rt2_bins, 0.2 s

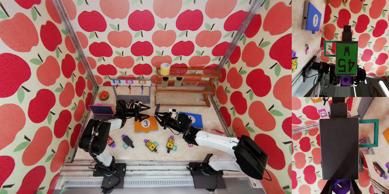R 270 5 224, 59 80 -13, -26 3 -97, 26. L 301 59 208, 3 -100 -3, 26 -2 96, 70. Camera -131 77 889, 64 0 -77, -1 -100 0

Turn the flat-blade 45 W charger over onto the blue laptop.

0 128 128 128 128 128 128 255 128 127 128 128 127 128 67
